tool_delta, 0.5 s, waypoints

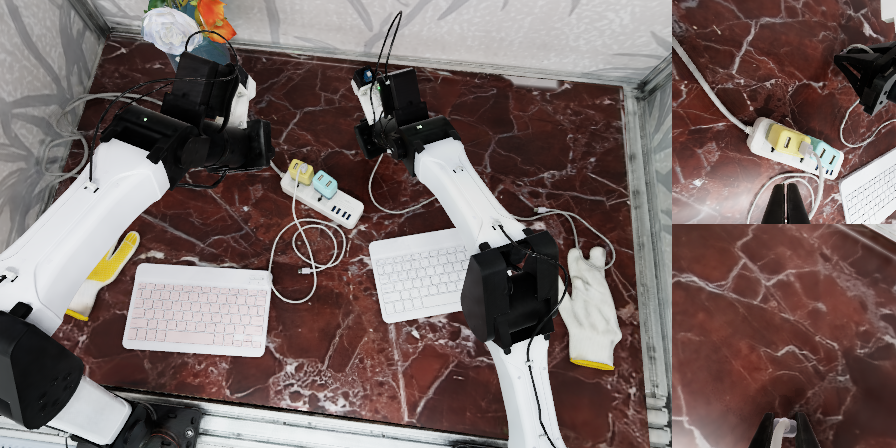R 68 750 428, -28 80 53, 88 -1 48, 14. L -107 621 313, 40 85 34, 91 -40 -7, 0. Camera 777, 0 96 30, 100 0 0

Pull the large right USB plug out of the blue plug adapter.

R499503505499500502486 L502503495500500499500
